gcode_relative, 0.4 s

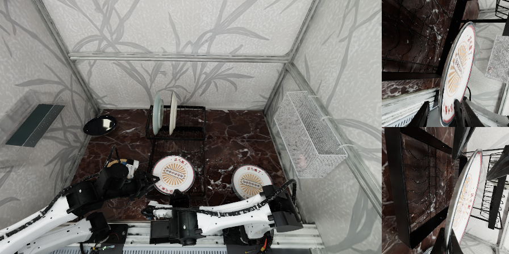R 113 -10 185, 84 20 -51, 51 3 86, 5. L 147 80 203, 41 -71 -57, 28 -50 82, 41. Camera -128 -59 883, 64 0 -77, 1 -100 1

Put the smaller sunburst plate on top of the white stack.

T1 G91 G1 X-4.9 Y-27.6 Z29.5 A2.6 B-3.7 C-0.8 S0.0
T2 G91 G1 X23.0 Y46.9 Z20.0 A1.4 B0.7 C8.7 S41.8
